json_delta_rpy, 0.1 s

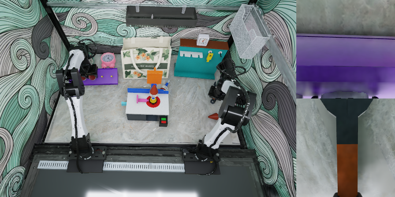R 353 -439 50, 31 -14 -94, -40 -92 1, 18. L 491 362 58, 7 -3 -100, 10 -99 4, 56. Camera -194 -12 931, 51 0 -86, 1 -100 1

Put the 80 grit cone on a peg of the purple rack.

{"right": {"grip": 0.00}, "left": {"position": {"x": -5.9, "y": -0.7, "z": 14.2}, "rotation": {"roll": 0.0, "pitch": -0.1, "yaw": 0.0}}}
